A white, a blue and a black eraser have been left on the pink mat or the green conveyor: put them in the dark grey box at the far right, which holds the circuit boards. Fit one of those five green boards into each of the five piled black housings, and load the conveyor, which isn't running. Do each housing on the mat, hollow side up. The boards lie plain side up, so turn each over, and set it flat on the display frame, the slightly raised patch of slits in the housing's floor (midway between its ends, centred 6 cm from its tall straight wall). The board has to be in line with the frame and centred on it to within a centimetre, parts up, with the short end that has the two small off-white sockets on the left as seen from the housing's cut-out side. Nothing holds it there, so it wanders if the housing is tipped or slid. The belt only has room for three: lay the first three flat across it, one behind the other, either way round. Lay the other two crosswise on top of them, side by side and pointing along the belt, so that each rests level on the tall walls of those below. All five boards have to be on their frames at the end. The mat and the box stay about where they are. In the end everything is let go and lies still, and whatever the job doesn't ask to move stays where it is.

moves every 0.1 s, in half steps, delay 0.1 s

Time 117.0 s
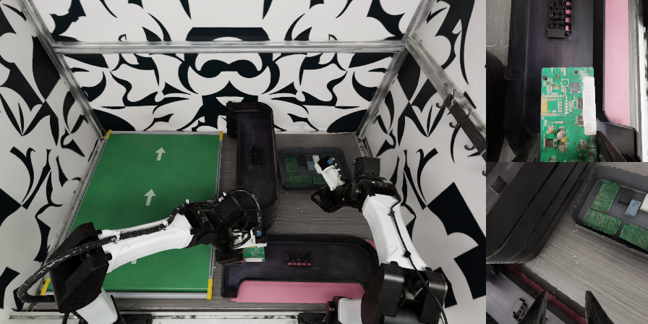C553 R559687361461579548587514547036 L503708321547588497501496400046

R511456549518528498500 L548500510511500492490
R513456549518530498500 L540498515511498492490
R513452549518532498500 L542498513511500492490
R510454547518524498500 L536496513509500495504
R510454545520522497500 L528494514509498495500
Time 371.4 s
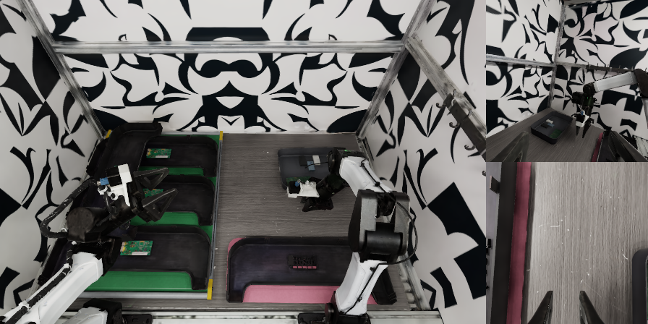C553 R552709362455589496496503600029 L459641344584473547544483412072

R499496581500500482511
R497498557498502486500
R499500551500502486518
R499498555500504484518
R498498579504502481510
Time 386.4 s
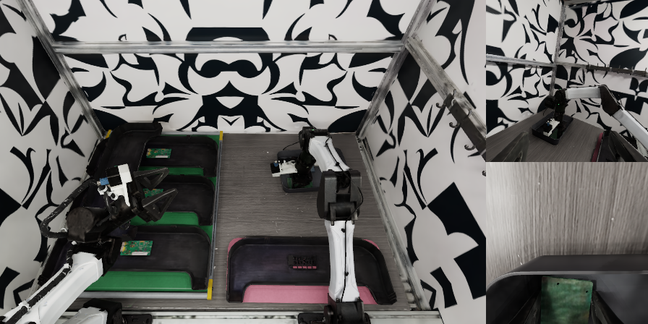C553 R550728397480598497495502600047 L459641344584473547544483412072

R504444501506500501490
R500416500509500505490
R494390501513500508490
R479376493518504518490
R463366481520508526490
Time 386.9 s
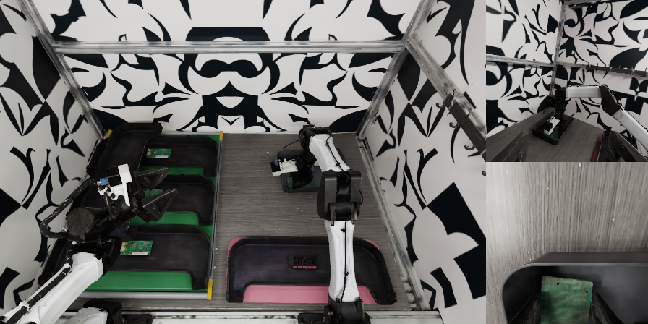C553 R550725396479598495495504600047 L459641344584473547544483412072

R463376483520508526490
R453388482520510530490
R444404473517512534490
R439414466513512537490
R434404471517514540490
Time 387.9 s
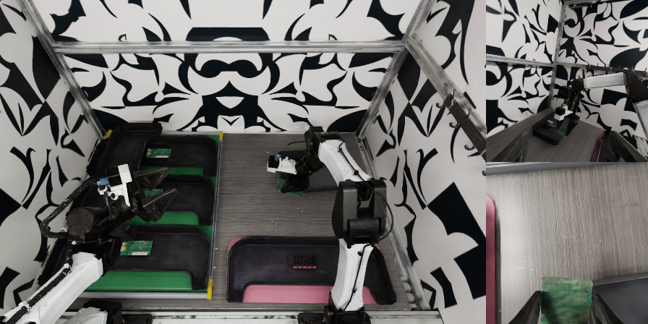C553 R534702379448585503509503600047 L459641344584473547544483412072

R427398463520510546490
R427394463522510547490
R430398463522510545490
R432394463522510547490
R434392462522510547490
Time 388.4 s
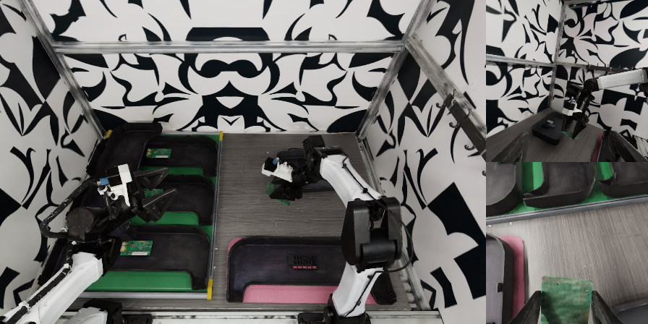C553 R524693368431572509516504599047 L459641344584473547544483412072

R439394464520508546490
R440390462520506548490
R442388459521506550490
R448392457520504548490
R449386452520504548490
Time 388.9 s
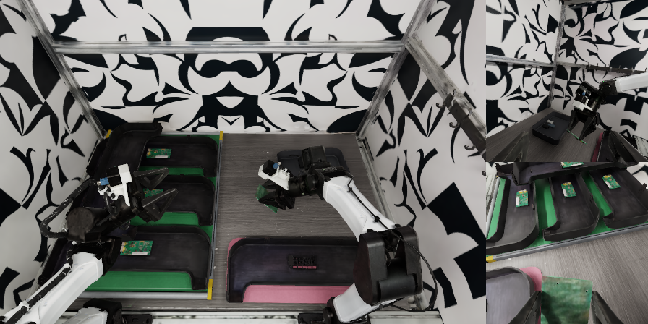C553 R515683358419556516523506597047 L459641344584473547544483412072

R451382450521502550490
R455384448520502548490
R460382445521500550490
R464380442521500550490
R468382442520500548490
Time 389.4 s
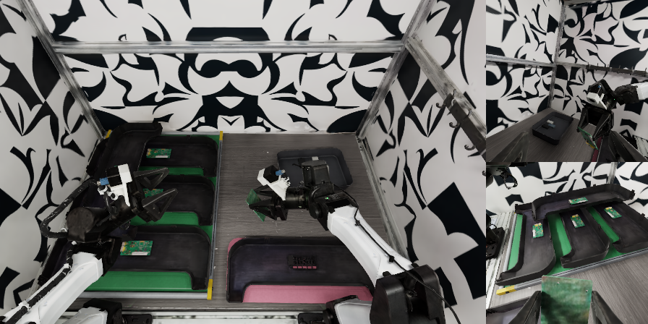C553 R507672348409536521526511596047 L459641344584473547544483412072

R471378437521498550490 L507500493500504500500
R475374433523498551490 L512500486500506500500
R479380434522498547490 L516500484500508500500
R485376431523498549490 L533500463500516500500
R491374433523502551490 L545502448500524500500
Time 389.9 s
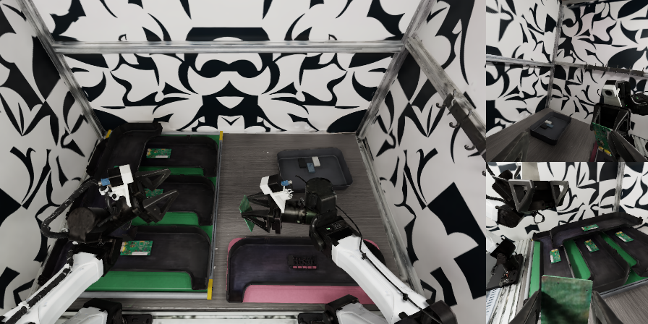C553 R502661336403514520523517596047 L460641343585472545542483411072

R498386438523502549490 L547502445500526500500
R504388441522502547490 L549508443498528500500
R508388442523504549490 L552510437496530501500
R512388438521504550490 L559510426496534501500
R513402450522504542490 L541506444498526500500
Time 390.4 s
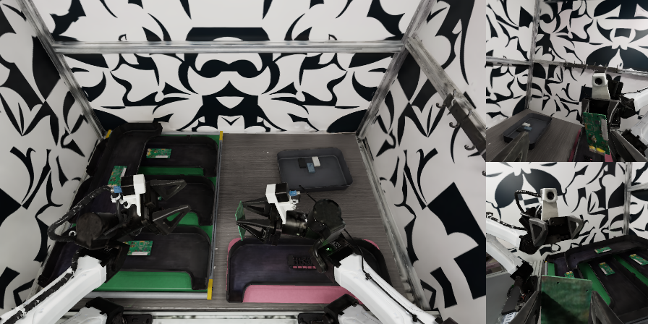C553 R499650325402493518517520597047 L470641332591472529526484405072

R520402453520504544490 L540508448496526501500
R524406452518504546490 L543510444496528503500
R527408444516502546490 L553510430496532503500
R528412450518504542490 L539510446496524503500
R532412453518504542490 L533510459496520503500
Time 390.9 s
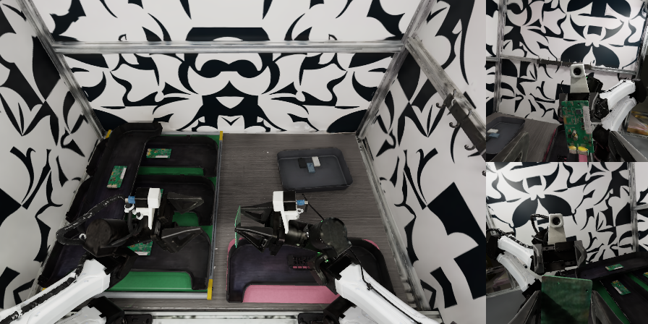C553 R498642318404477517512521597047 L480640319595471511507484401072

R533422459517504538490 L528510468496516503500
R533430461515504536490 L530510466496516503500
R533432461515504534490 L524504471498514502500
R531434462514504532490 L519502477498510500500
R532438466516504530490 L516502486500508500500
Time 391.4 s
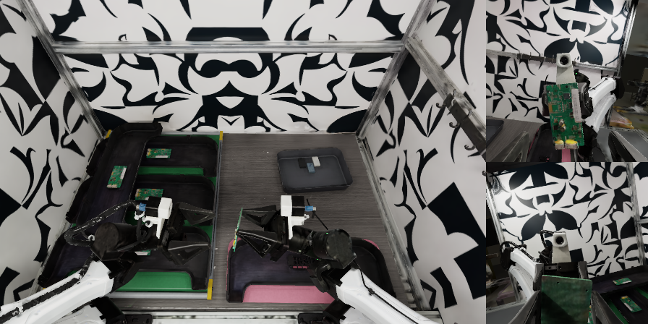C553 R499636314407466516508522597047 L485641312596472500495483402072

R532442469514504528490 L514500486500506500500
R533446471514504526490 L512496486500506500500
R532448469514504526490 L512494484502506500500
R532448467514504526490 L512494484502506500500
R530450470513504524490 L511494490
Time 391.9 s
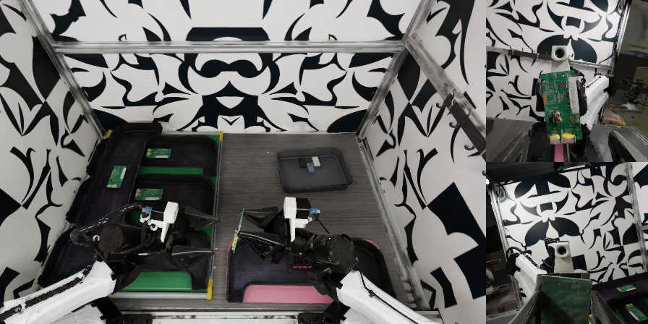C553 R500634312409461515507522597047 L487643308596473495490482402072

R531452474513504522490 L508494497
R529456476513504520490 L506492501
R529456476513504520490 L504492501
R529458476515504520490 L504492501
R529458476515504520490 L504492501
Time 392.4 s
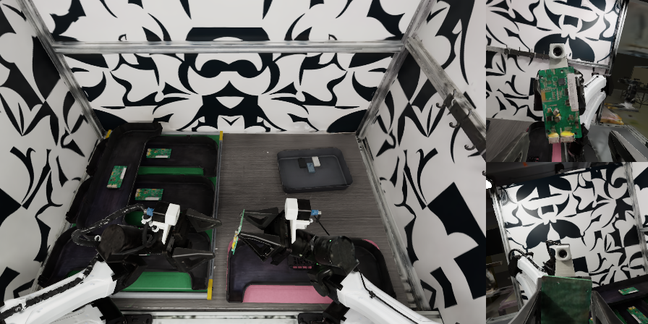C553 R500633311410459515507522597047 L488643307596473494489482402072

R525462478512504517490 L504492501
R516472486510502513490 L502496502
R509486495505502505490
hold
hold
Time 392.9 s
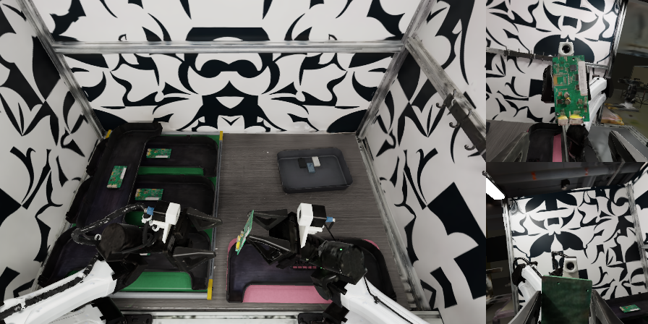C553 R504627308414450513506516599047 L488642308596473494489483402072

R497506504
R497506504
R497506504
R497506504
R499504504
R498502502
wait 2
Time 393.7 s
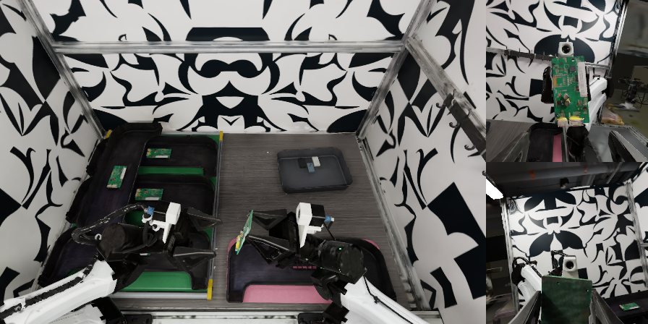C553 R503627308414451514507517598047 L488642308596473494489483402072

hold
L506498499498500498500
L512498496498502498500
L526494495494504497500
L535488493492506497500
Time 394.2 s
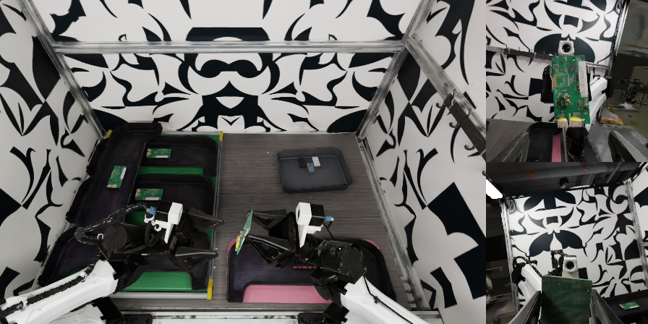C553 R503627308414451514507517598047 L490642308596473494488481402072

L539482493491504495500
L534480496493502495500
L528484498493500495500
L520488501496500497500
L516490500
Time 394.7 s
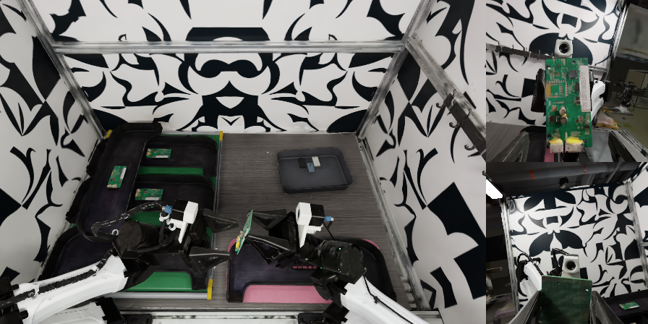C553 R503627308414451514507517598047 L497641306596472492485477404072

L514488498
L514488498
L514492498
L514498500
L514500498
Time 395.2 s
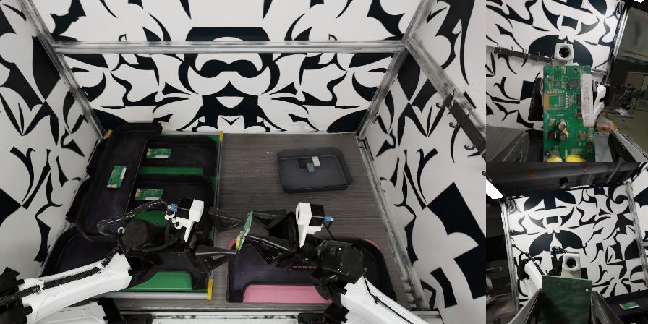C553 R503627308414451514507517598047 L500639306595471492485477404072

L510500499
L504500499
hold
hold
L502500498500500500467
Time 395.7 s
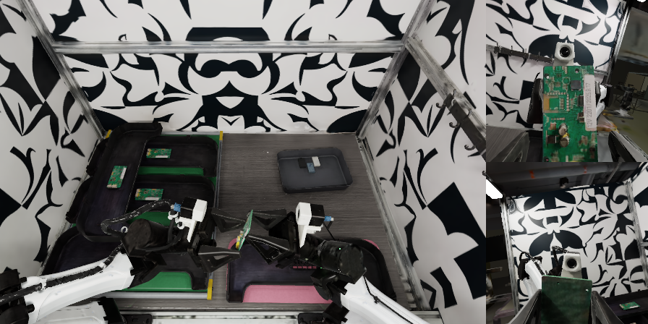C553 R503627308414451514507517598047 L502639306595471492485476404072

L502500498500500500467
L500500498500500500483
L500500500500500500493
L500500500500500500494
L500500500500500500494
L500500500500500500504
L500500500500500500490
hold
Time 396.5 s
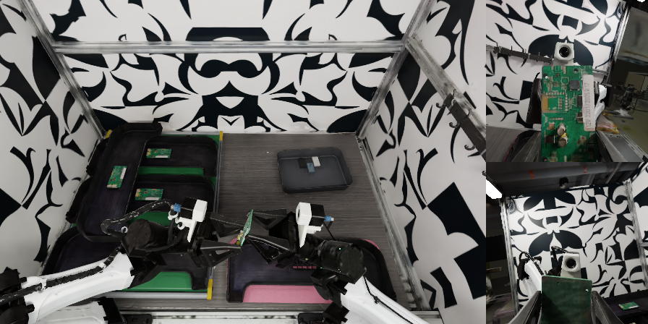C553 R503627308414451514507517598047 L502639306595471492485476404046

L500500500500500500504
R502498498500498502528
R502498498500498502528
R502498498500500502519
hold
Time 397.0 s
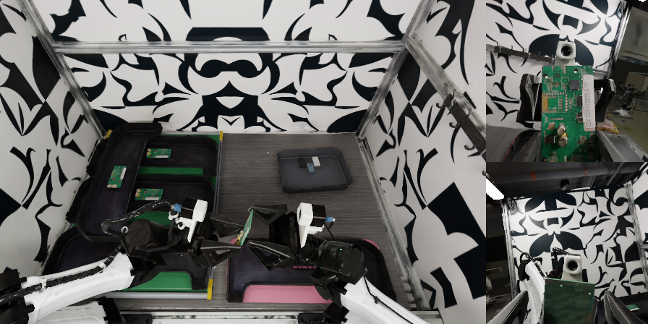C553 R504627308414450514507516599073 L502639306596471492485476404046

R498504500
R496506503
R506504503 L496500499
R516502500 L494500499
R538502501 L492508501500500502500
R556502499497498496500 L490518503501500506500
R563514506495500491500 L499540506504500518500
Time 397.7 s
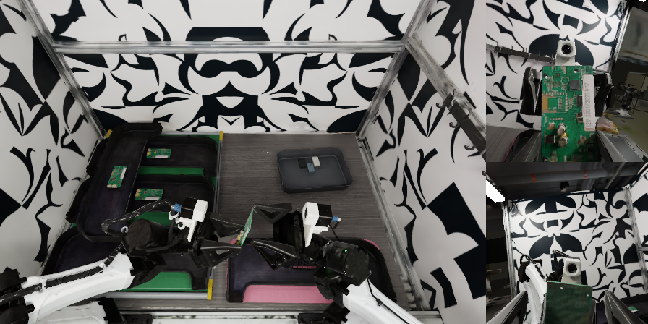C553 R508625308415449515508515599074 L502639306596472492485476404046

R558528510488498485500 L507560505506500527500
R538546529479502481500 L519580508507500539500
R520558548473506475500 L527590508510500545490
R505552536475502481500 L521568505509500535490
R503558550471508480500 L521572507509502537504
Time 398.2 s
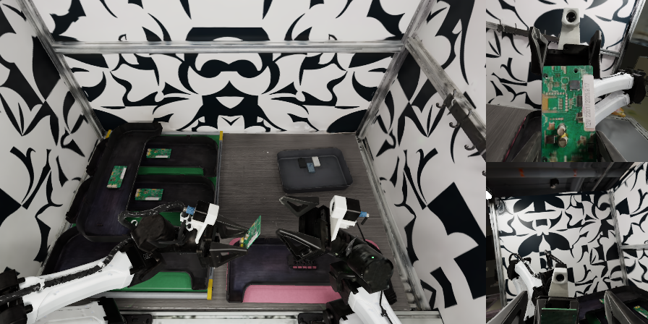C553 R519625313414454524518516597074 L505649308599489494492477403046

R503564568469516476500 L525584505508502541500
R505558566471518478500 L523574503507504535490
R510558571473520475500 L521578503507502537490
R514562575472524473500 L521584507508502541504
R513554565477522477500 L517568508507500535500
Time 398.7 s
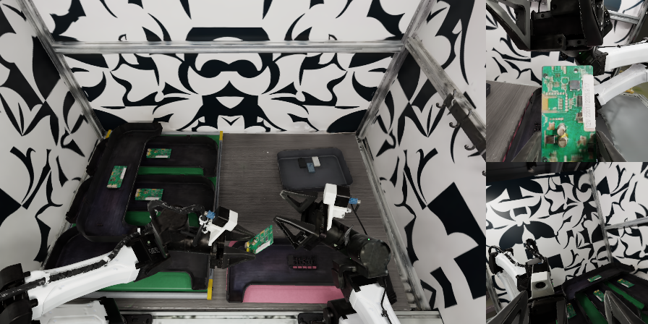C553 R520633324413469538529528591074 L509662310599511493496480402046

R515562569474522475500 L515574508509500537490
R522568574472526473500 L513580508510500541490
R523558566477524477500 L511568507506502533504
R529562565476526475462 L509572509507502537500
R535566568476528473462 L508580511510502541500
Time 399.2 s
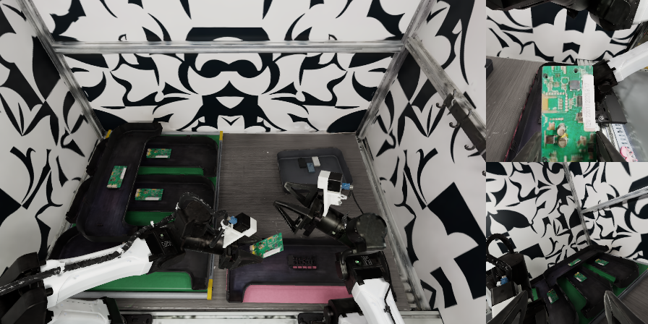C553 R523641335415487552545535582065 L513674312594534495500485401046

R530552557481524476480 L507562507508502533490
R536558558478526475500 L505570507507502537490
R542562557476528471500 L501578510508502541504
R536550546481524476500 L503560508506502533500
R540552545480524472500 L499568508507502537500
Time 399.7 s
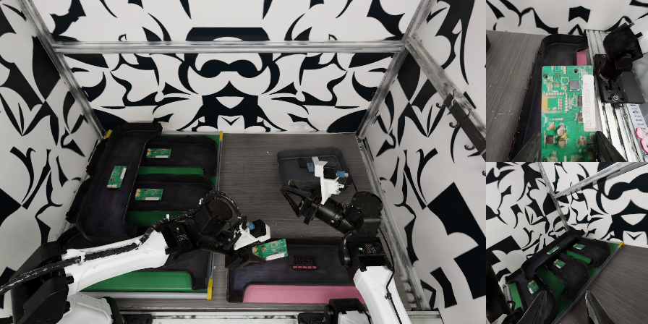C553 R529650346424507564561539569037 L516686314584555497502491400046

R547560546478524469500 L497576508508504541490
R560564555473528463500 L502584514508504547490
R566568556471530462500 L500594516509504553504
R569574551466530460500 L492590513507502552500
R573570545468530460500 L487582512506502548500
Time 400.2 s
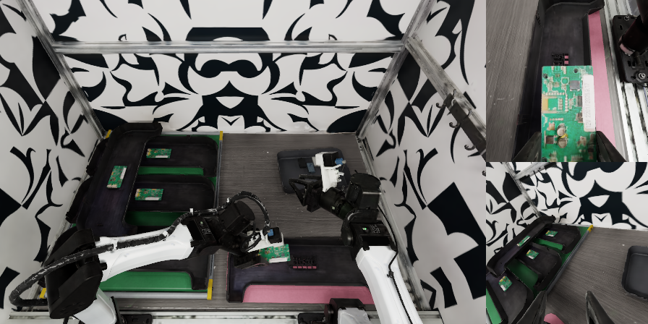C553 R538659357438530573578536551037 L518699317567575500502498400046

R576568542468528460500 L483564506505502538500
R578568540466528460500 L482548502504502528500
R558552525476520469500 L484532498500502518490
R555546521478516471500 L488520498498502512490
R553540517480516472500 L494514497497500506504
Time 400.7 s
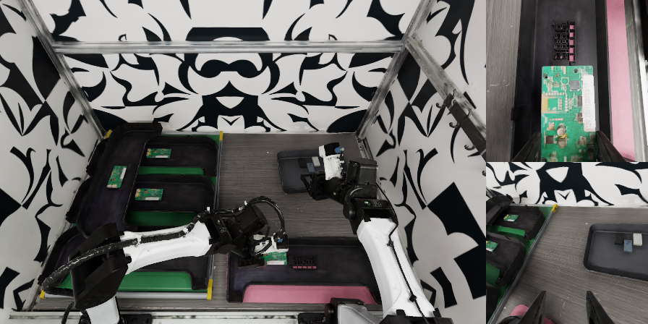C553 R549669366459555573591526532037 L517708319552586503501503400046

R554536523480516474500 L495512495497500504500
R540530513485510482500 L493512495495500505500
R537528507486508484500 L495512493495500505490
R535522507488508485500 L495510493
R532518510488508485500 L497506494496500503504
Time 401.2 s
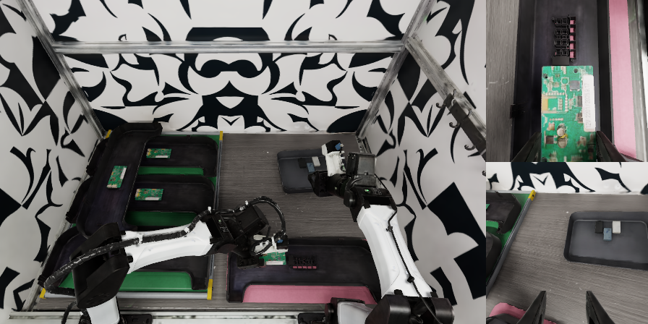C553 R556673369472566570596518522037 L516709319550587503501503400046

R527518508488506487500 L499502496
R525518507490506487500 L502500498498500498490
R523516503492504489500
R523516503493504491500 L502498498498502498504
R521516505491504491500
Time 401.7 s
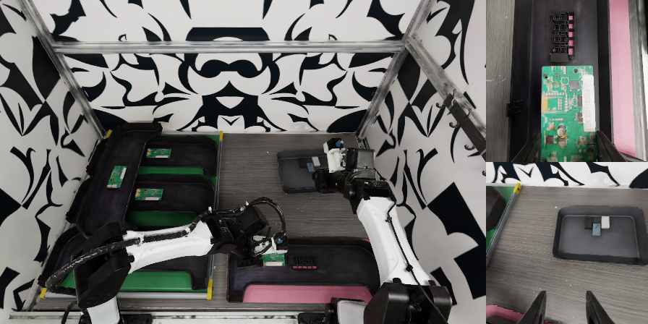C553 R560675371479571567598513517037 L516710319549587502501502400046

R521514507491504491500 L502498498500500498490
R517512504493502493500
R512510498495500495500 L500500502500500500504
R510508497
R508508497 L500500502500500500490
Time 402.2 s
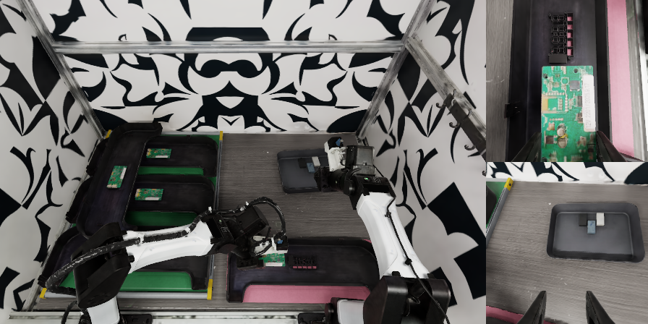C553 R562677372482573566598510515037 L516709319549587501500501400046

R508506499 L500500502
R508506499 L500500502500500500504
R506506499
R502504500 L500500502500500500490
hold
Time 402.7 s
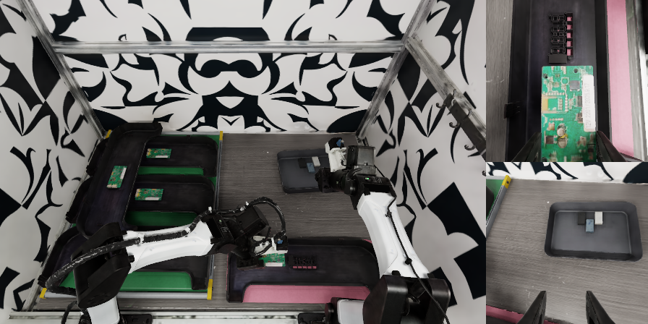C553 R563677372483574565598509515037 L516709319549587501500501400046

L500500502500500500504
hold
L500500500500500500490
hold
L500500500500500500504
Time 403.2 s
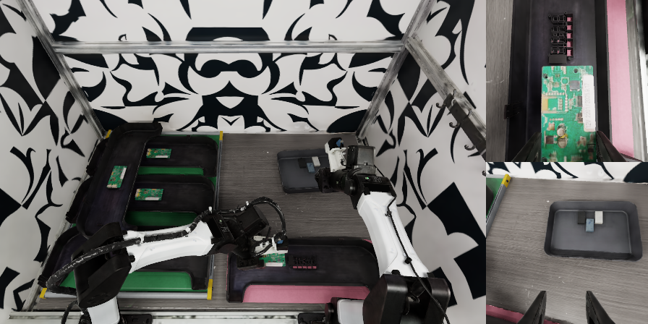C553 R563677372483574565598509515037 L516709319549587501500501400046

L512504502
L523508503500500498490
L549518506
L567524505500500498504
L569520503
